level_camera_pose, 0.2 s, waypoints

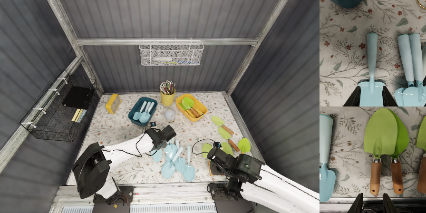R 290 711 162, -1 96 29, 100 1 0, 33. L -32 713 295, -9 91 40, 98 1 19, 34. Camera 799, -1 78 63, 100 1 0
R572678291499596529600501500033 L492678324491591540598501519034

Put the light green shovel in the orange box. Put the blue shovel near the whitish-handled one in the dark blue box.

R573680291499596528600501500033 L492680325492591540598501518036
